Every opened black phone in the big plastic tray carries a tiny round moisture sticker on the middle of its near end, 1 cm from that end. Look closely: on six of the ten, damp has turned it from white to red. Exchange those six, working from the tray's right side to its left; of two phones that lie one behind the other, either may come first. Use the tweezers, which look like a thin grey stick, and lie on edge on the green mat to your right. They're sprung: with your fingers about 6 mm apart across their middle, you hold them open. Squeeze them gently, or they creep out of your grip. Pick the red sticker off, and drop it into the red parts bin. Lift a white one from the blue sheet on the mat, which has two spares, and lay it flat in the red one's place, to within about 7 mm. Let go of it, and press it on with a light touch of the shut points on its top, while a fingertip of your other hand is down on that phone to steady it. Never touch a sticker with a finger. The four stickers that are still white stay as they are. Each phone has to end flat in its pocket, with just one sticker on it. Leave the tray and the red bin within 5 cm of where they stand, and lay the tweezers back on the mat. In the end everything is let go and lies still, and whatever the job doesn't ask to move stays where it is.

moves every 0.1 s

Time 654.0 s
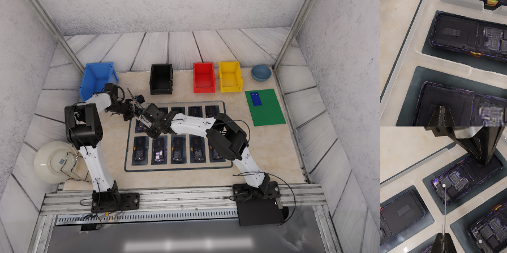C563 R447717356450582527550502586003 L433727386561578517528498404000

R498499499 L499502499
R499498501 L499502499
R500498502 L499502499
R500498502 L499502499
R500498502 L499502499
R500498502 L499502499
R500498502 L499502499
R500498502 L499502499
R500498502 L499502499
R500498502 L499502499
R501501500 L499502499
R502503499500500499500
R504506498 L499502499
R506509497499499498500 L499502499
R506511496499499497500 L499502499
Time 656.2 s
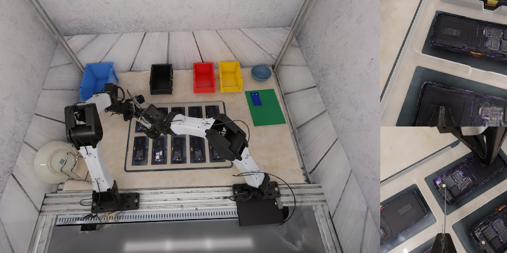C563 R447718355450582527549501587003 L433727386561578517528498404000

R505508496 L499502499
R502503498 L499502499
L499502499
L499502499
L499502499
L499502499
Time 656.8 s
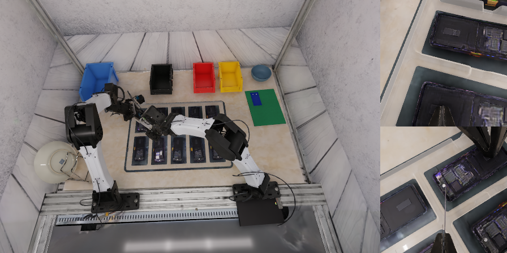C563 R448720355451583526549502587003 L433727386561578517528498404000

R500500500500500500496 L499502499
L499502499
R500500500500500500505 L499502499
R500500500500500500506 L499502499
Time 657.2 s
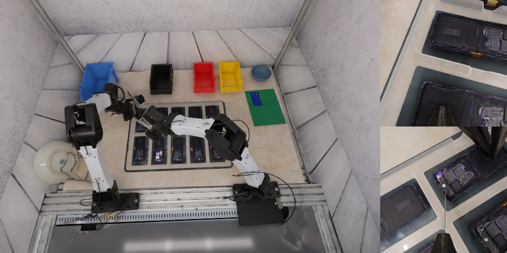C563 R448720354451583526549502587003 L433727386561578517528498404000

R498491502501500502505 L499502499
R496482503502500504500 L499502499
R496482503502500503500 L499502499
R496482502502500503500 L499502499
R495482502502500503500 L499502499
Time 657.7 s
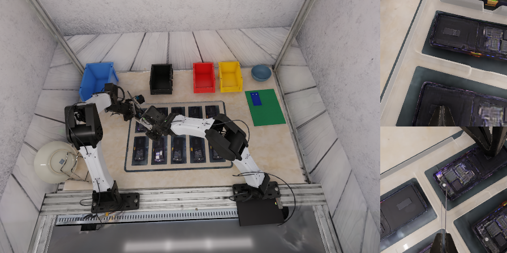C563 R448720354451583525549502587005 L433727386561578517528498404000

R495482503503500504500 L499502499
R495482504503500504500 L499502499
R495482504503500504500 L499502499
R495482504503500504500 L499502499
R495482504503500504500 L499502499
R495483504503500504500 L499502499
R495485503502500503500 L499502499
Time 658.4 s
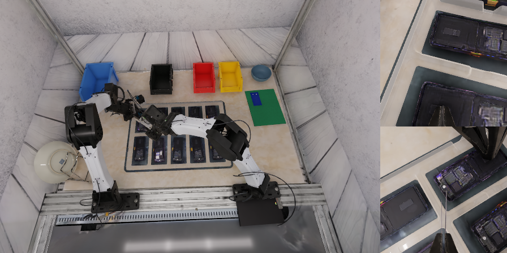C563 R447717354450582526549502587005 L433727386561578517528498404000

R496490503 L499502499
R498496502 L499502499
L499502499
R501503499 L499502499
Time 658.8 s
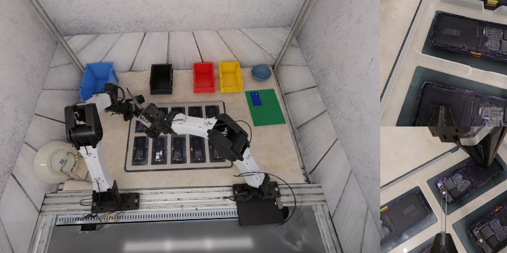C563 R446715355448581527549502587005 L433727386561578517528498404000

R501503499 L499502499
R501503499 L499502499
R501503500 L499502499
R501503500 L499502499
R501503500 L499502499
R501503499 L499502499
R501503499 L499502499
R501503499 L499502499
R501501500500500500495 L499502499
R500500500500500500495 L499502499
R500500500500500500505 L499502499
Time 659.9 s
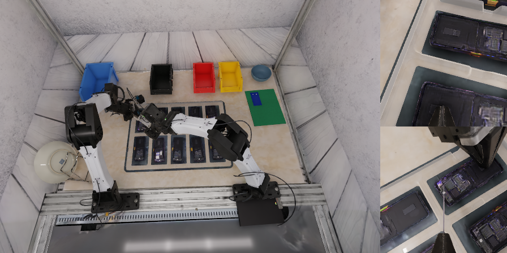C563 R446715355448581527548502587001 L433727386561578517528498404000

R500500500500500500505 L499502499
R501504499499500499500 L499502499
R502508498 L499502499
R503510497498500498500 L499502499
R504513497498500497500 L499502499
R505516496498501497500 L499502499
R506518496497501496500 L499502499
R507520496497501496500 L499502499
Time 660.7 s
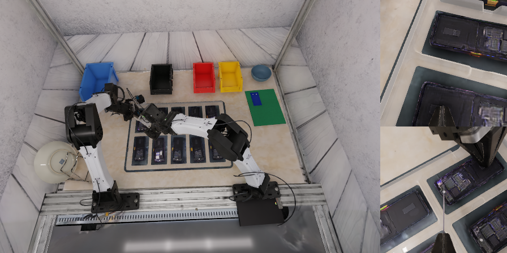C563 R446715355448581527548502587002 L433727386561578517528498404000

R506518497497501496500 L499502499
R506519496497501496500 L499502499
R506518497497501496500 L499502499
R506518497497501496500 L499502499
R506518497497501496500 L499502499
R506518497497501496500 L499502499
R505518497497501497500 L499502499
R505516497498501497500 L499502499
R504513498498500497500 L499502499
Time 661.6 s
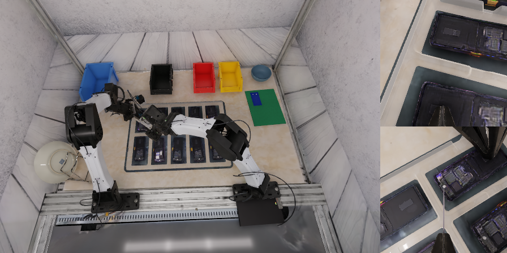C563 R448719354451583526549502587002 L433727386561578517528498404000

R501506499 L499502499
L499502499
R499498500 L499502499
R499498501 L499502499
R499498501 L499502499
R499498501 L499502499
R499498500 L499502499
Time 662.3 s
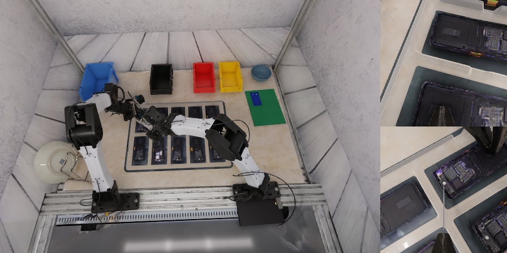C563 R448720354452584525549502587002 L433727386561578517528498404000

R499498500 L499502499
R499498500 L499502499
R499499501 L499502499
R499499501 L499502499
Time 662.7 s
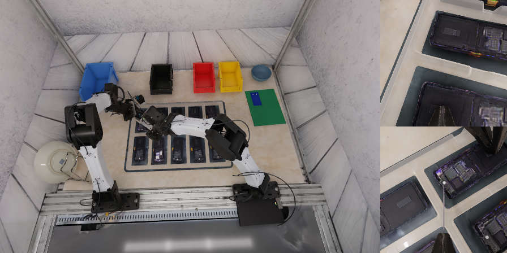C563 R448720354452584525549502587002 L433727386561578517528498404000

R497490502501500502500 L499502499
R496482502502500503500 L499502499
R496483502502500503500 L499502499
R497485502502500503500 L499502499
R498487502502500503500 L499502499
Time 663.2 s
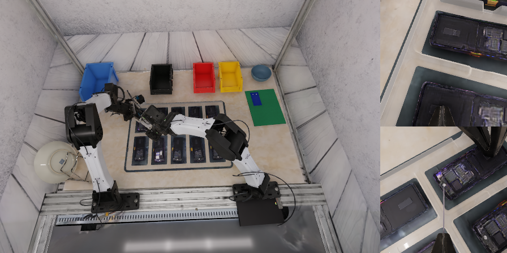C563 R448719354452584525549502587002 L433727386561578517528498404000

R498487502502500503500 L499502499
R498487501502500503500 L499502499
R498487501502500503500 L499502499
R498488501502500503500 L499502499
R498488501502500503500 L499502499
R498488501502500503500 L499502499
R498490501 L499502499
R499494501 L499502499
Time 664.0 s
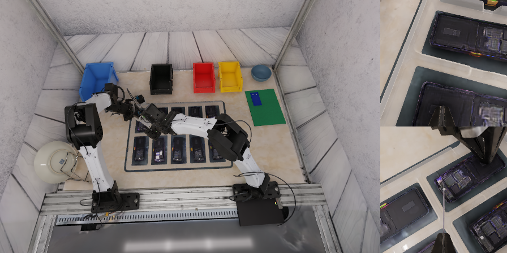C563 R447716355450582526549502587002 L433727386561578517528498404000

L499502499
R502505499 L499502499
R502505499 L499502499
R501504499 L499502499
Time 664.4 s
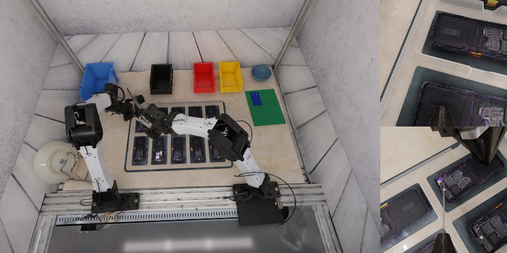C563 R447715355449582527549502587002 L433727386561578517528498404000

R500502500 L499502499
R500502500 L499502499
R501502501 L499502499
L499502499
L499502499
R500502499 L499502499
R501506499499500499500 L499502499
R502509499 L499502499
R502511499498500498500 L499502499
R503514498498500497500 L499502499
R502515498498500497500 L499502499
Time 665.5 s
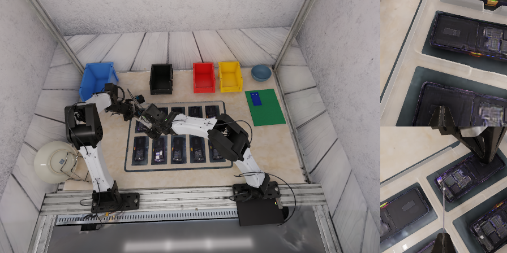C563 R447716354449582527549502587002 L433727386561578517528498404000

R503518498497501497500 L499502499
R503518498497501497500 L499502499
R503518498497501497500 L499502499
R503518498497500497500 L499502499
R503518498497501497500 L499502499
R503516498498500497500 L499502499
R502512498 L499502499
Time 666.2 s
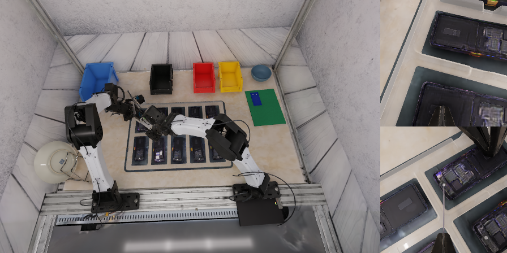C563 R448719354451583526549502587002 L433727386561578517528498404000

R501505499 L499502499
L499502499
L499502499
L499502499
L499502499
L499502499
L499502499
L499502499
L499502499
L499502499
R498494502501500501500 L499489507504500500500
R495489503502500503500 L499476515509500501500
R495489503502500503500 L499475515510500501500
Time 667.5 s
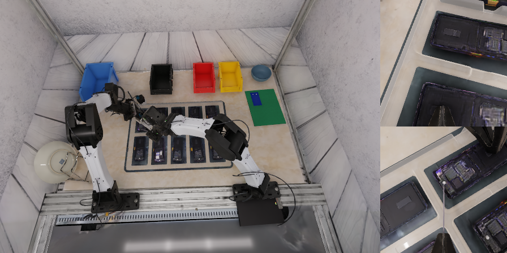C563 R448720354452584525549502587002 L434727387560578517528499404000

R493481504503500504500 L498467515511500500500
R491473506504500506500 L497458514513499499500
R488463508505500508500 L496448515514499499500
R486452510506500510500 L496439515517499499500
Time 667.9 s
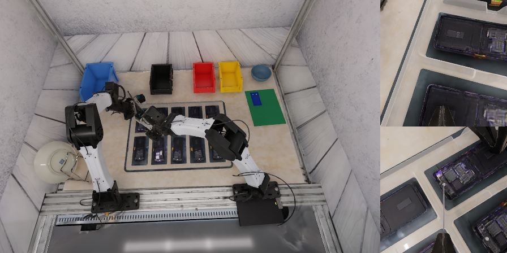C563 R447720354451583526549502587002 L434726388559578519528503404000

R495441511506500510500 L496437513516497498540
R506434511505500508500 L494438510514494497540
R510437508504500507500 L494449507511494497540
R524447509504503506500 L492459503509491496540
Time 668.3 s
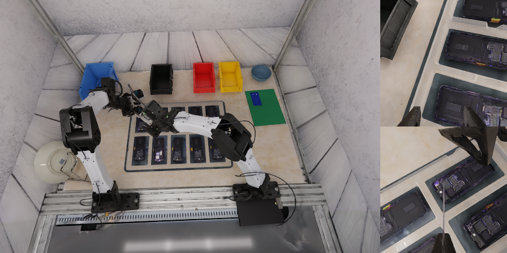C563 R448711356448581528549502587002 L433717390558577526530510405046

R534460508505505505500 L491465502509490496540
R544472505504506503500 L489465502510488495528
R533476506504505503500 L490462507511490496511
R531476509506507505500 L488460509513489496500
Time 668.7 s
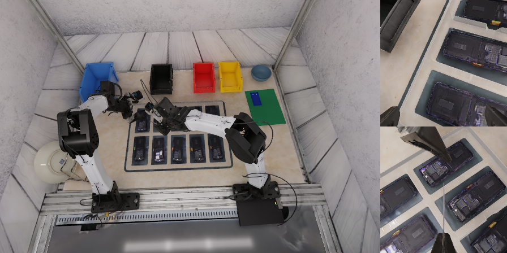C563 R460706357449580531554503584002 L433717387557576532539509408092

R533476510507508506500 L487461509513489496500
R542478509507510505500 L485463506512487496500
R531475512507509506500 L487463508512490496500
R530474514508510506500 L486463509513489496500
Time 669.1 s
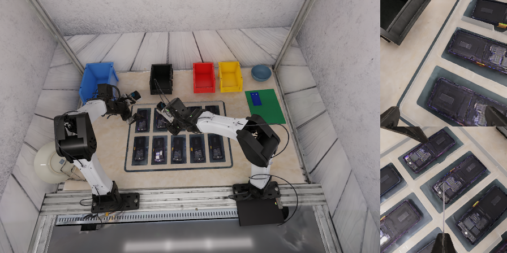C563 R472707358451579536560501580002 L431716386555574539548510413092

R532477513508511506500 L486463509513489496500
R542481512508512505500 L485464507513488496500
R533480512507510505500 L487462509513490497500
R532478513508511506500 L486462510513490497500
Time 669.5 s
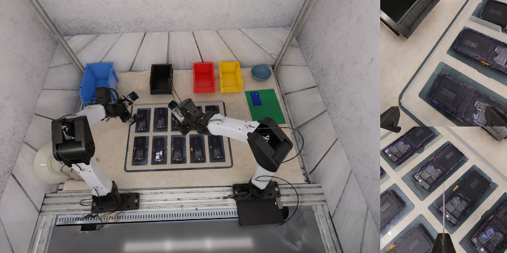C563 R484707360454578542567500574002 L429716385552573545556511418092

R533479513508511506500 L486463509513489496500
R542482512508512505500 L484464507513487496500
R533481512507510504500 L486464507513490497500
R532481513508510505500 L486463509514489497500
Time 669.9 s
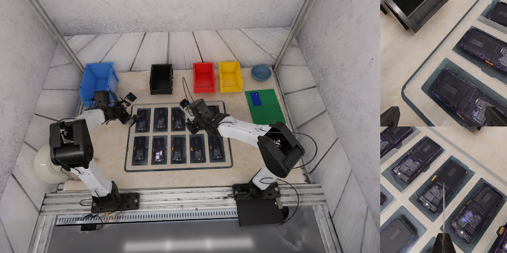C563 R495707362457576549574499567002 L427716384548571551564511424092

R534482512508511505500 L485462510514489497500
R543485512507512504500 L484464507514488497500
R534483512507510504500 L485463509514490497500
R532482512508510504500 L485463509514489497500
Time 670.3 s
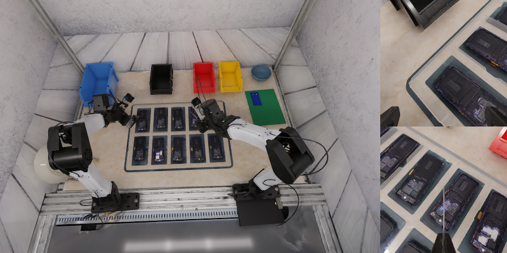C563 R507707365461574554580499559002 L425715383544569557571511431092

R534484511508510504500 L485463509514489497500
R543486512508511503500 L484463508514488497500
R534485511507509503500 L485463509514490498500
R532484511508508503500 L484463509514489498500
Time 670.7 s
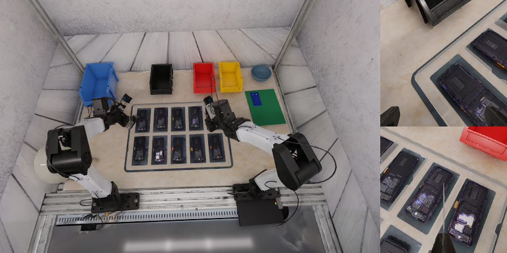C563 R519707367467573560587498550002 L423715382540567563578511438092

R533485511508508503500 L484463508514489498500
R541487511508510502500 L483464507514487497500
R532486510507508502500 L485463508514490498500
R530486510508507502500 L484463509515489498500
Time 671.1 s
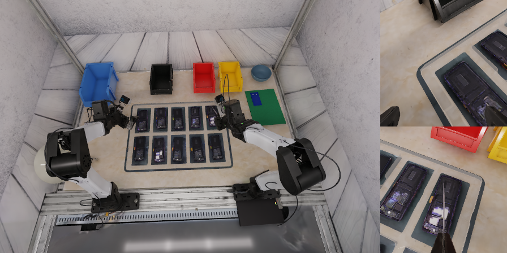C563 R530708370473571565591498540002 L421715381535566567583511446092

R532486510508507503500 L484463509515489498500
R540488511508509503500 L483463507515487498500
R530486510508506502500 L485462508514490498500
R528485510508505502500 L485461509515489498500
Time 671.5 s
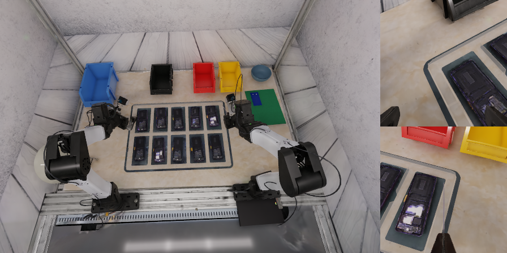C563 R543709372480569569595498530002 L419715380528564572589511455092

R531486511508505502500 L485462509515489498500
R540487512508508502500 L484464506515488498500
R530487510508506502500 L486464507514490498500
R528487510508505501500 L486463508515490498500
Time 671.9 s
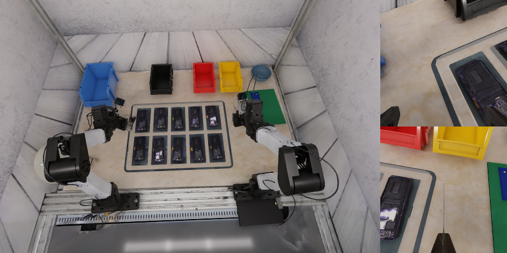C563 R554709375486567573598498521002 L416716379521562575593511465092

R530488511508506501500 L486462508515489498500
R539489513508508501500 L485463507515488498500
R531491511507506501500 L487462507515490499500
R529494511506505501500 L487462508515490499500
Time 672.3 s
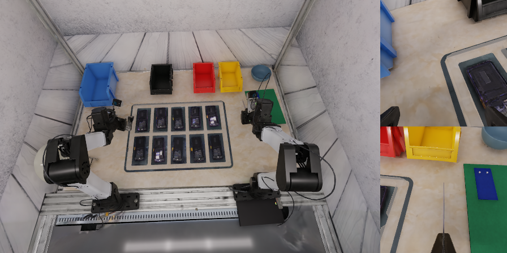C563 R565708378492564576599499512002 L413716379515560578596510474092

R531494511506505501500 L487462507515490498500
R540494513506508501500 L487463506515488498500
R531492512506506500500 L489463507515491498500
R530489515507505500500 L489463507515490499500
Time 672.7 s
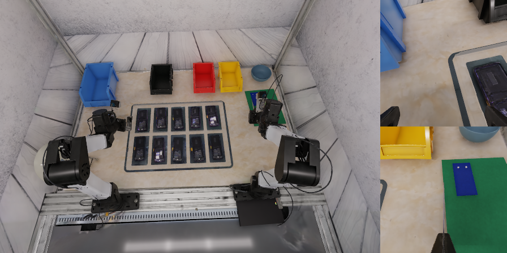C563 R577712379499564577600500502002 L411716378507559581598510484092

R532486518508506500500 L487462507515490498500
R542485520509508500500 L487463506515488498500
R534482519509506499500 L488463506515490498500
R533485519509506499500 L488463506515490499500
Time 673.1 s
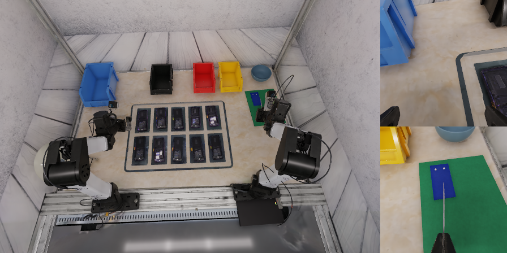C563 R588713382505563577600501492002 L409716377500557582599509494092

R534488519509506498500 L487463506515489498500
R540492519509508499500 L486462506516488498500
R532490516508506498500 L488462506515490499500
R525492514508503498500 L488463506515490499500
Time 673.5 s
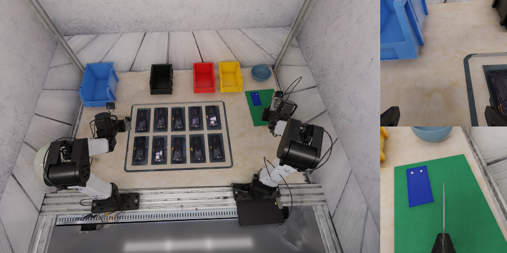C563 R598717384511562578599502484002 L407716376493555583600508504092

R519494512508501498500 L488463506515490499500
R518499510508501498500 L488464505515490498500
R516499509507500498500 L488464505515491498500
R511494508507499497500 L490464506514493499500
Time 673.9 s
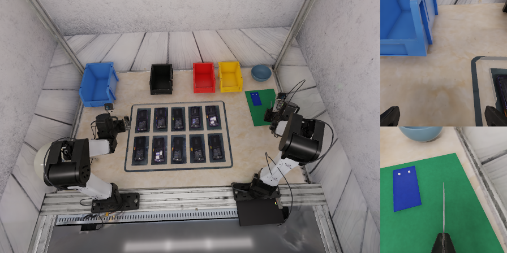C563 R602720386513560579598503482002 L405715375486553583599507512092

R506494506506499497500 L490464506514496499500
R503496504505499498500 L491464506513497500500
R501500502504499498500 L491465505513498500500
R501503501503499499500 L492465506513499500500
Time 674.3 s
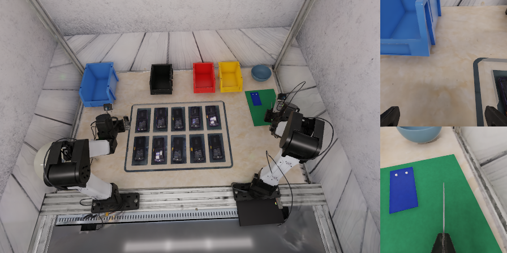C563 R603722386513559580598502482002 L404715375485552584599506514092

R501502501503499499500 L492466505512499500500
R502500501504499499500 L491466505512499500500
R502498501504499498500 L491465506512499500500
R502496502503499498500 L492466506512500500500
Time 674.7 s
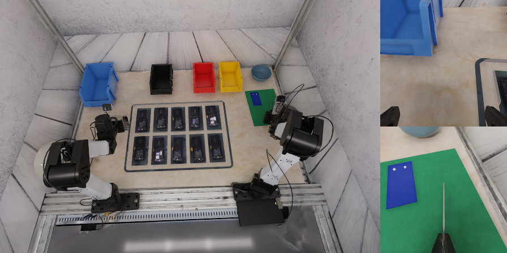C563 R603724385513559580598503482002 L403715374484552584599506515092

R502494503503499498500 L493467506512500500500
R502492503503499498500 L494467506512500500500
R502493503503499499500 L495467506512500501500
R502493503503499499500 L495467507512500501500
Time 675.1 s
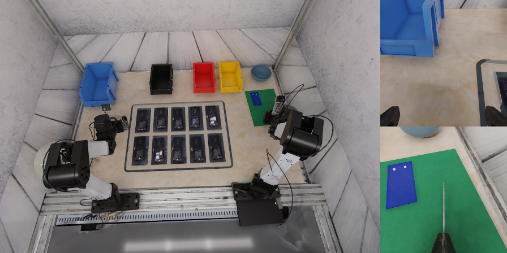C563 R603724385513558580598502483002 L402713374484550585599506515092

R502493503503499499500 L496470506510500501500
R502494502 L497479505507500500500
R501495502 L499490502503501500500
R501496501 L500497501
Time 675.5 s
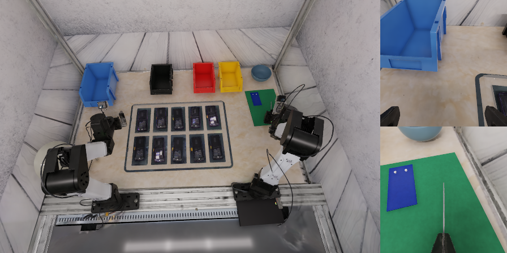C563 R603723386513557581599502483002 L401707376484543589599504516092

R501497501
R501498500
hold
hold
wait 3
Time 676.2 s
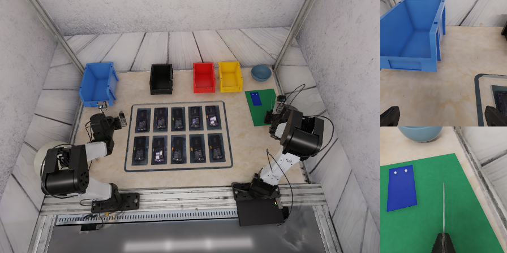C563 R603723386513556582599502484002 L401706376484543589599505515092

hold
R500503500
R500507500
R500510500
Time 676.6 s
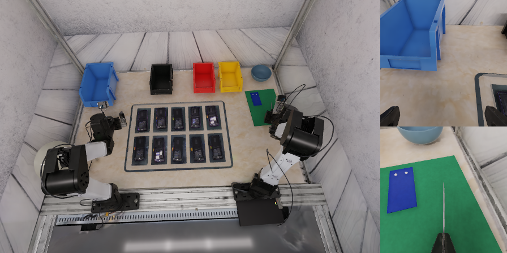C563 R604723386513555582599502484002 L401707375484544589599505515092

R499514499
R499518498
R499518498
R499516498
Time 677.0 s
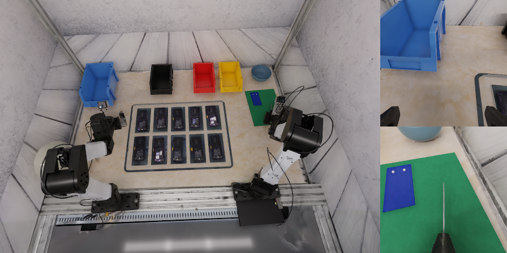C563 R604725386513555582599501484002 L401707376484544589599505515092

R499513498
R499510498
R499509498
R499509497
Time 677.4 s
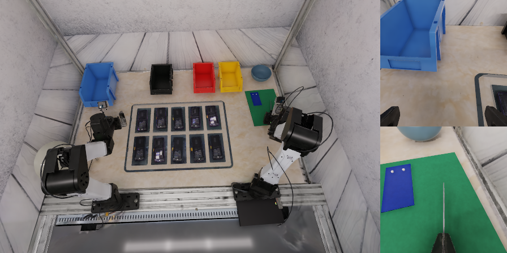C563 R604726387513554583599501484002 L401707376484544589599505515092

R498510497
R498509497
R499506498
R500502499
